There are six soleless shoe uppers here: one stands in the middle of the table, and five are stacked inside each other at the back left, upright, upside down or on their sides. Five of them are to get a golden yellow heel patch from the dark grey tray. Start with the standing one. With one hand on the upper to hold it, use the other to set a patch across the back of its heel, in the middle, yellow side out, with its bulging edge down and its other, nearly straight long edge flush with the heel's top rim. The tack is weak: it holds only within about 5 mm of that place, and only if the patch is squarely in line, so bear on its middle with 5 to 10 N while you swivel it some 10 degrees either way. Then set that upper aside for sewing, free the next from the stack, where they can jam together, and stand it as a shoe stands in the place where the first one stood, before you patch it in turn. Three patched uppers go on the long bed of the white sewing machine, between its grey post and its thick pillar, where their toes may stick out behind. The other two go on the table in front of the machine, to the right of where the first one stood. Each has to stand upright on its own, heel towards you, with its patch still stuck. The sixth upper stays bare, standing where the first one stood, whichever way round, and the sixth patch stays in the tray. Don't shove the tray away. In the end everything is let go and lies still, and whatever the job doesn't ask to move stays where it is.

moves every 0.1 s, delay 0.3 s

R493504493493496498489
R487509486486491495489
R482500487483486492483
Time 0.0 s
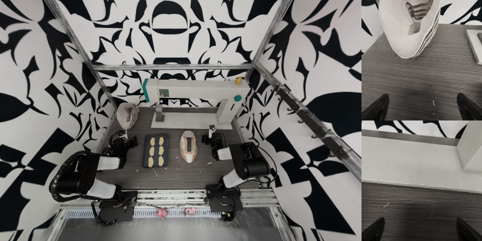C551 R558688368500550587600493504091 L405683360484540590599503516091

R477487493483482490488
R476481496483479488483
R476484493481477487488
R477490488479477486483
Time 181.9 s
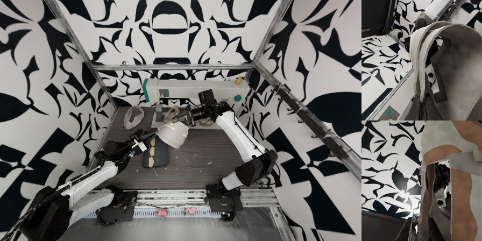C551 R492607336404524484528557422019 L473614326589470533544577453005

R499494496502502500500
R500494496
R500494496
R500494496
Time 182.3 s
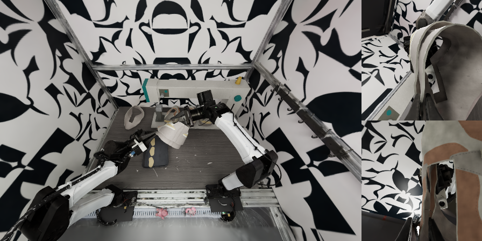C551 R490607335404524484527555421019 L473614326589470533543577453005

R501494496503501500493
R501494496503501500493
R502494497503501500484
R503495500502502500488
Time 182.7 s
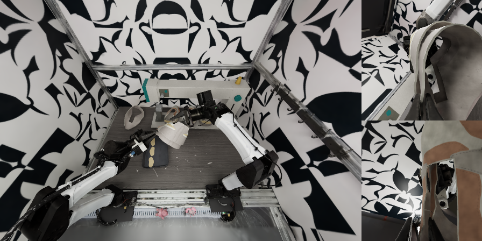C551 R490607335404524484527555421018 L473614326589470533543577453005

R502497500
R502497501
R502497501
R501498501
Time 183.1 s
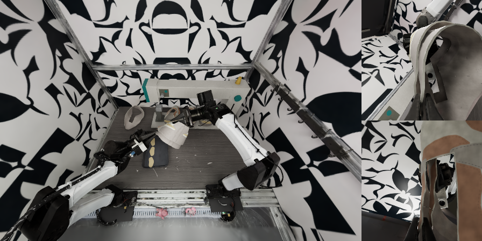C551 R490606334404525485526556422005 L473614326589469533543577454005

R501498500
R500498500
R500498500
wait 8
R505497499497499499496 L497502497500501500496
R509497498493499498496 L494505493
R514492500492499497496 L489510488501502500496
R516493504491499497496 L486514484
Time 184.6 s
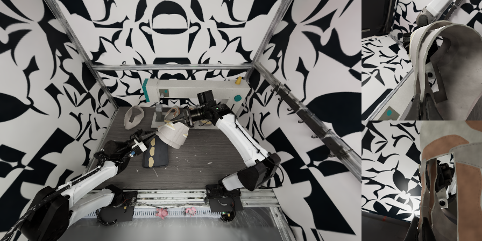C551 R490606334404525486526556422005 L473614326589469533543577454005

R512500506491499497496 L489511484502503501496
R509506507493499497496 L492507483503504501496
R506507507496498498496 L494506485502504501496
R505503509 L494508486501504501496
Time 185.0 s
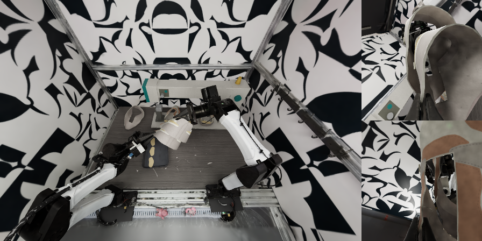C551 R494599334404525486525555420005 L470617325588469535545576453005

R504502509500499500496 L495509488500503501496
R503503508 L496508489501503501496
R503503508499499500496 L496508489501503501496
R503502510500499500496 L496507489500503501496
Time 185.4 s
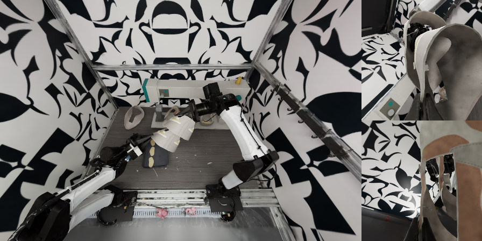C551 R496598336404525486526554420005 L467619323588469535545576454005

R503503510 L496507489500503501496
R501506508 L498505490501503501496
R500508506497499499496 L500505492501503502496
R500509504497499499496 L501505493500503502496
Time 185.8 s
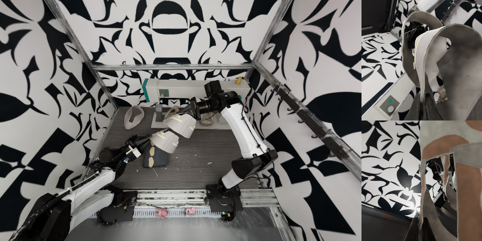C551 R497596337404525487525557422005 L466620322588469536546576454005

R500508504497499499496 L501505493500503502496
R500508505497499499496 L501505494500503502496
R499508505497499499496 L501506494500503502496
R499507505497499500496 L501505495500503502496
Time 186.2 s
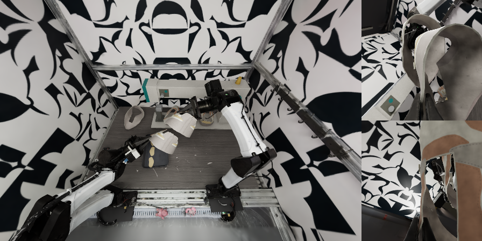C551 R498596338404525487526558422005 L465620321588468535546576454005

R500505502 L500503496
R500502500 L500501497
hold
hold
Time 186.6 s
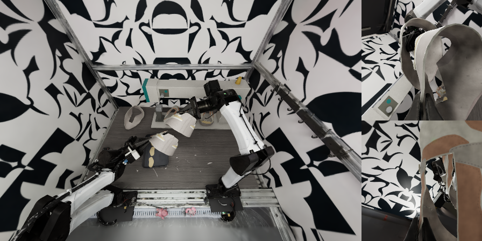C551 R497597339404526486526556421005 L465622320589470534544577453005

hold
hold
hold
hold
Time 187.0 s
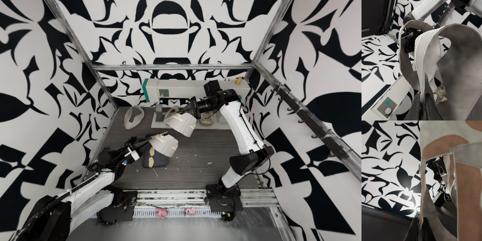C551 R498597339404525486526556421005 L465622319590470532543577453005

hold
hold
hold
R509501498498500499496 L486502497500501501496
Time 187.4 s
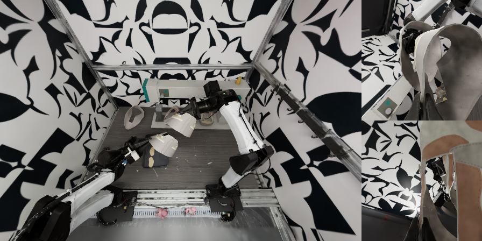C551 R498598339404525485527555421005 L465622319590470532543577453005

R519502496495501498496 L471504493500503503496
R521502496494501498496 L470504491500504503496
R520510502503502495496 L474508495493502502496
R518518507512503493496 L478516502486499501496
R513517507512502493496 L484516505486498501496
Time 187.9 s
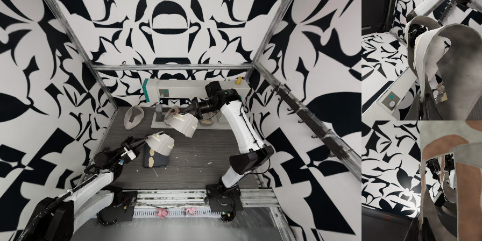C551 R501598339404526486526553420005 L458622321589471536544577454005

R509526509515506489496 L486516507482494500496
R505530508519509487496 L487517508478491500496
R504539506521512483496 L484520509477488501496
R503538507522515481496 L481526514476486502496
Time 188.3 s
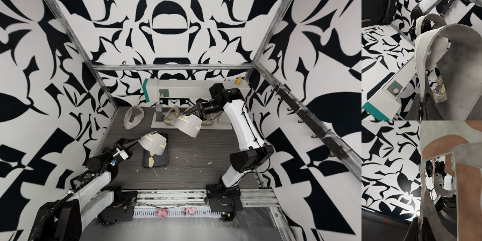C551 R505603341405530490526557422005 L450625321588474541545574451005

R501537509522516479496 L480531519474485502496
R502539513522518479496 L478531520474485501496
R504540516521520479496 L477525516477484502496
R506540517521520479496 L477521513479484503496
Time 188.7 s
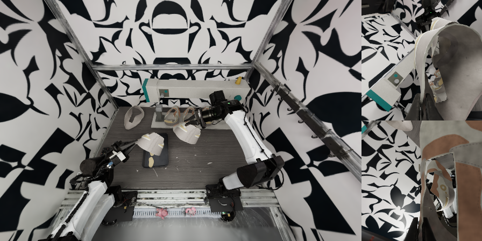C551 R506616339411545502529563428005 L447626319584481551548570447005

R506537518522521480496 L476520511479483504496
R507535520523521481496 L475521509479482505496
R507533520524521481496 L472523508478481506496
R508531521524521482496 L471523507478480507496
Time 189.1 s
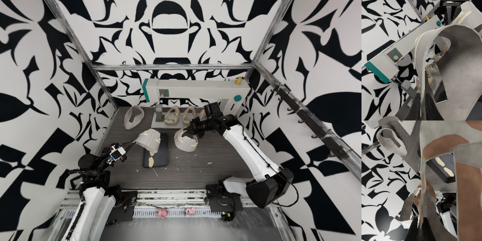C551 R506632337423561519535566433005 L440632323574494567556559442005

R507529521525521483496 L471522506479481508496
R508527521525522483496 L472520504479481508496
R506526519525521485496 L471520504479482508496
R504523519525520487496 L471519504479482508496
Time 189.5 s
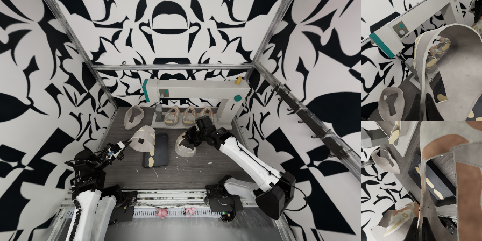C551 R506648335440571537542567440005 L431637326558511580566551445005

R503524517521517491496 L471518504480482508496
R501523517517514495496 L472516503481483508496
R501514518513512498496 L480510501486488506496
R501515515510509500496 L480509502486488506496
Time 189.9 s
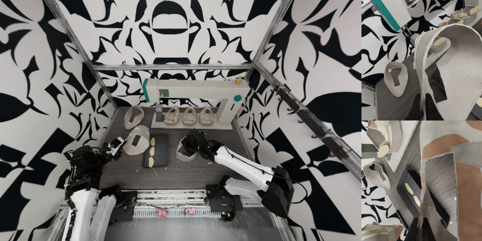C551 R505663334457573553550568446005 L422642329539532586574545450005

R500516512508506501496 L480508502486487506496
R502517510506505500496 L477508504484486506496
R502515508505505499496 L475508504483484506496
R502509509505505499496 L473508504482483505496
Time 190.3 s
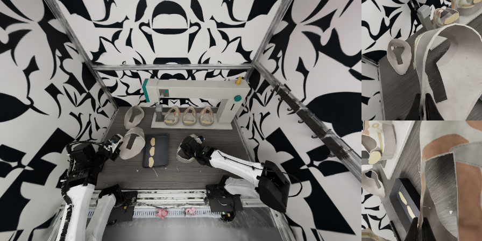C551 R505672335463571559550569448005 L414647330522548585580541456005

R503508508505505499496 L474509503482482505496
R503505508505505499496 L474508503482482505496
R503500508505505499496 L475508503482482505496
R503498508505505499496 L475507505484482504496
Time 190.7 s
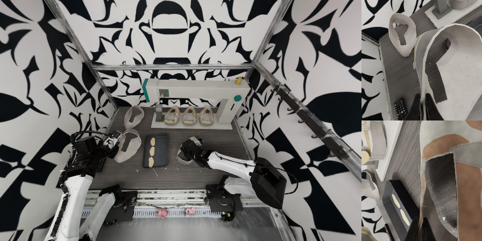C551 R506679334464572559551568447005 L406652332505565576584538462005

R504498508504505498496 L476506506485483504496
R504499507504505498496 L481510509490486502496
R504498507504505498496 L487515511494490501496
R504498506504504498496 L495525509498495500496
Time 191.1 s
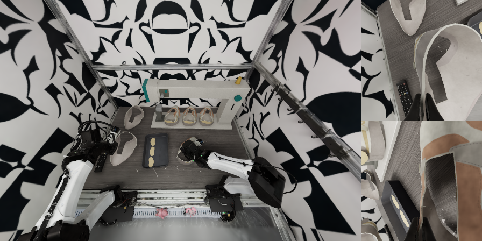C551 R505680334464572559550569447005 L398657334489579561589536471005

R504498505503503499496 L499531508
R502498504 L502532505
R501499502 L503527504500501499496
L503517507
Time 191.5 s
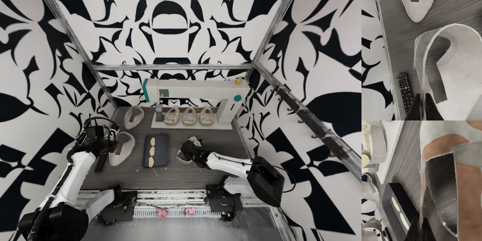C551 R506681335466571562550569448005 L394663336481583553591535478005

L503514507
L504510505501502499496
L504506503
L504503503
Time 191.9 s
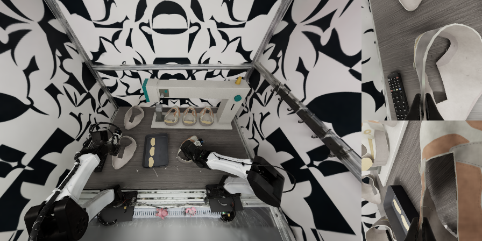C551 R506680336467570564549570448005 L394673335481584551592534478005

L504503502
L504502502
L504502502
L504502502499502499516
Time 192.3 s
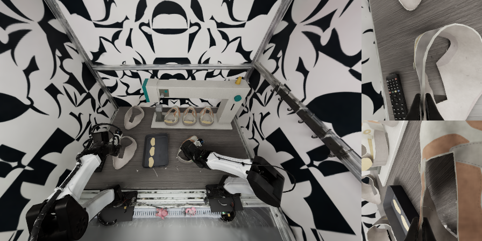C551 R507680336467570564549570448005 L393674335481584551592534479005

L504502502499502499516
L504502502499502499513
L504503500
L503502499
L502501499
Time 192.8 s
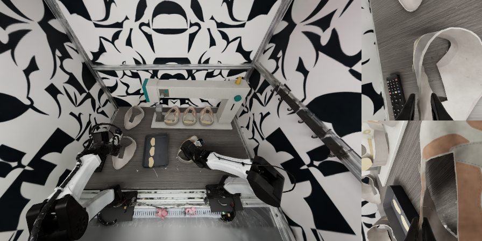C551 R507680336467570564549570448005 L393674335481583552591534479020

L502502498
L502502496497501499500
L503498491496501499500
L504493486496501499500
L505485482496500500500
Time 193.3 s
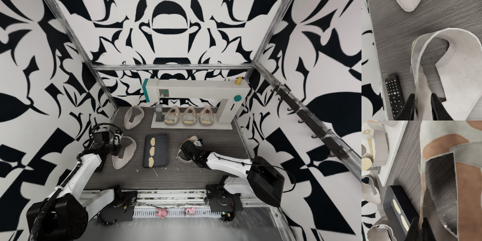C551 R507680336467570563549570448005 L394675336482584552591534478020

L506479480497500500500
L507470478497499501500
L507465476495497501500
L519478483492494499506
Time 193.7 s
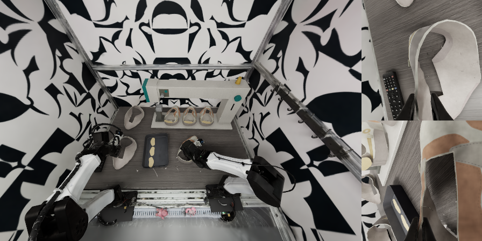C551 R506680336467570563549570448005 L395674333483585549592532476020

L529493490489490497506
L529507492487489496500
L527514493486486495506
L526512495488484495506
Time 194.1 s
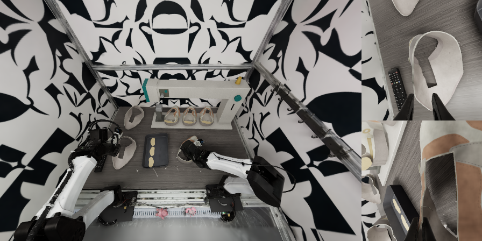C551 R506680336467570563549570448005 L401663330485586549591531474024

L530509499489484494500
L521506499491487495500
L521507498491486495506
L526508498489486494506
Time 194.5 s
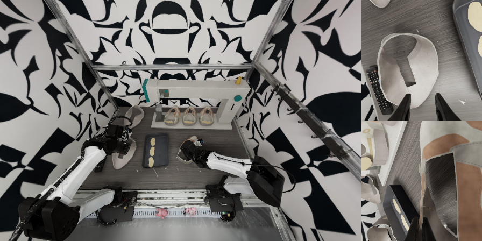C551 R506680336467570563549570448005 L414668330488593535594521475031

L536511499487487493500
L526509498490489495500
L525509497490489494506
L528508497489488494506
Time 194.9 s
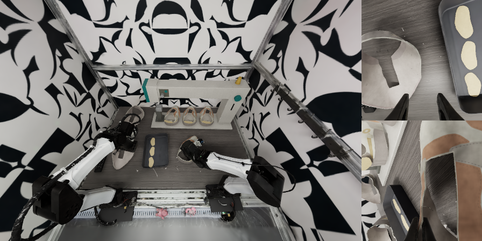C551 R506680336467570563549570448005 L424671332491596525597514482037

L536510501487488493500
L527509498489490495500
L524511499490490495506
L523511500491490496506
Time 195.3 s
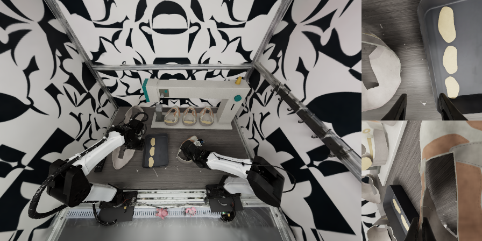C551 R506680336467570563549570448005 L435674334496599515599506489042

L526513504492491496500
L521511502493492497500
L510513499494493499500
L502513498496495500500
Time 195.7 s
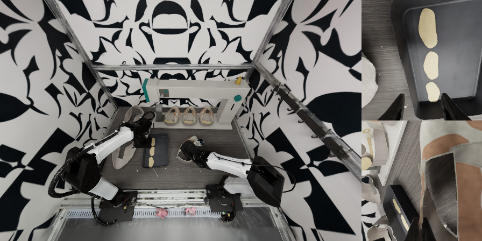C551 R506680336467570563549570448005 L445678337501600507600499496048

L498515497497497501500
L497516495497498502500
L495517492496498503500
L494517492495498503500
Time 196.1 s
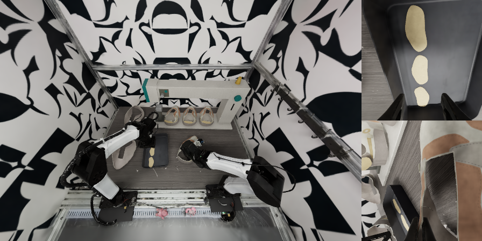C551 R506680336467570563549570448005 L449682338504600504600496501048

L494515492495498503500
L494515492495498503500
L494515491495499504500
L494512491496499504500
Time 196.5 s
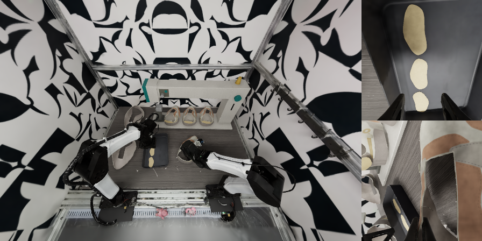C551 R506680336467570563549570448005 L450685338504600504600496502048

L494509491496499503500
L493507491496499503500
L493506492496499503500
L493506491496499503500
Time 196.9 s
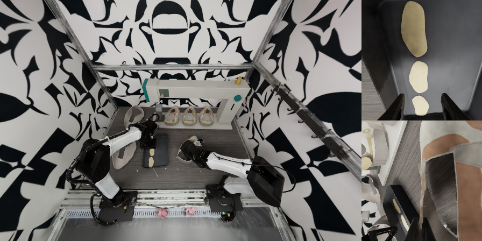C551 R506680336467570563549570448005 L450688338504600503600496502048

L493506491496499503500
L493505492496499503500
L494504494497499503500
L495502496498499503500
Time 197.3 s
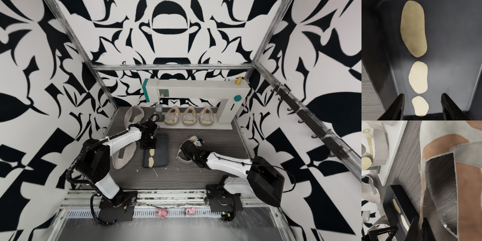C551 R506680336467570563549570448005 L450688338504600503600496502048

L496501497
L497500498
L498500499
hold
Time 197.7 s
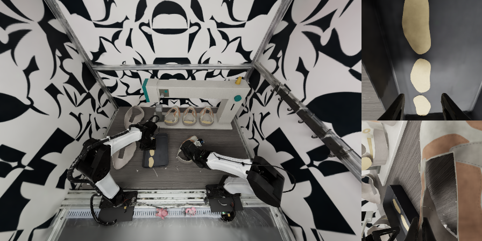C551 R506680336467570563549570448005 L449689336502600500600498503048

hold
hold
hold
hold
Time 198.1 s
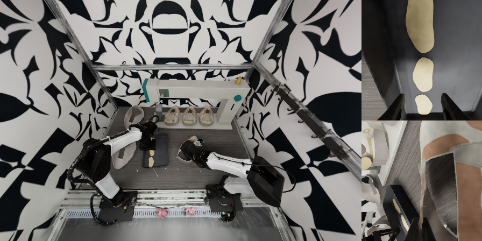C551 R506680336467570563549570448005 L448689336501600500600499504048

R501501499500500500514 L502509504501500499500
R501503498500500500511 L504518508502499498500
R501503498499500500509 L504522508
R501502499 L504521508503500498500
L504516508503500498500
L504514508503500498500
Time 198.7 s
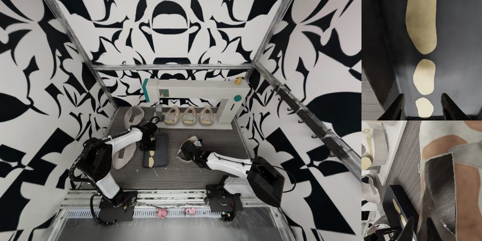C551 R507681336467570563549570448015 L448693335500600499600500504048

L503512507503500498500
L503510505
L502509503
L501509503501500499500
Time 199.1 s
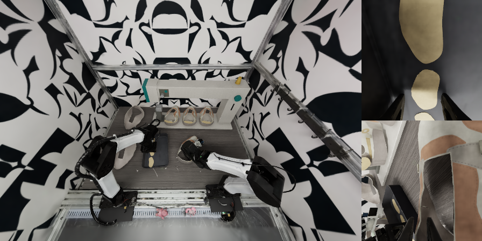C551 R507681336467570563549570448015 L448698335500600498600501504048

L501509503501500499494
L501509503501500499494
L501509503
L500509503
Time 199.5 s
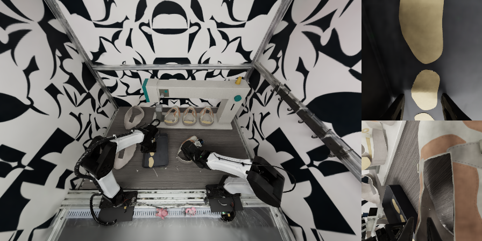C551 R507681336467570563549570448015 L448698335500600499600500504047

L500509503
L500509503
L500509503500500500489
L500509502500500500489
L500509502500500500494
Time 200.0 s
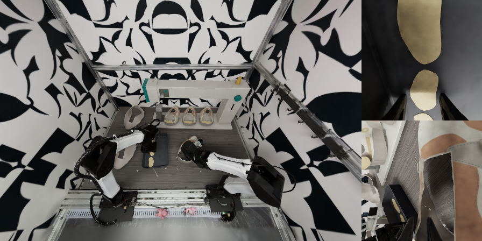C551 R507681336467570563549570448015 L448698335501600499600499504043

L501508502
L501508502
L500508502
L500508502500500499493
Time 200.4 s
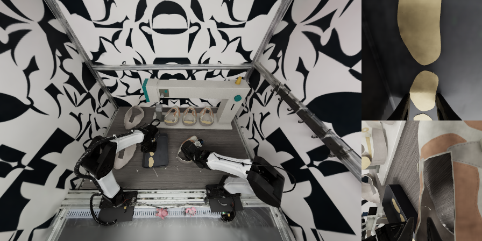C551 R506681336466570563549570448015 L448698336500600500600500504033

L500508502500500499493
L501508502500500500495
L501508501500500500495
L500508501500500500495
R501501500500501499494 L499508499499500500505
R500501500500500499494 L498508497498500500500
R500500500500500500488 L498494495
R501500500501500499491 L498481493497499499500
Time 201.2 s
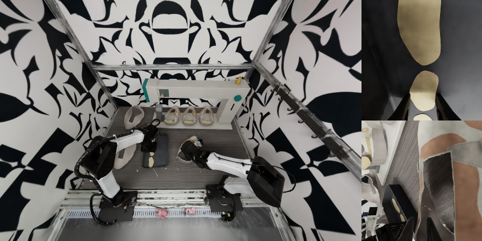C551 R507681336467570563549570448014 L448698336501600500600499504032

L500467497501497496500
L501453501506495492500
L505442509511494489500
L515442511519492487500
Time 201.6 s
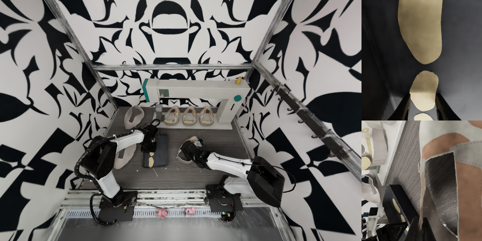C551 R506681336466570563549570448005 L448698335500600498600500504032

L523448508522491486500
R501502499500500499496 L530460498525489487500
R501503498499500499496 L534468492526489487500
R500502496495498500496 L534471492528486487500
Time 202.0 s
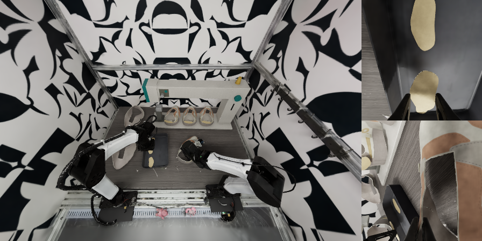C551 R506681336467570563549570448005 L448686335506600507599493510032

R500501494492497501496 L533470496530484487500
R500500497484496505496 L533467498531482485500
R499498500478495509496 L533466498531482484500
R502496511478498511496 L533466499531481481500
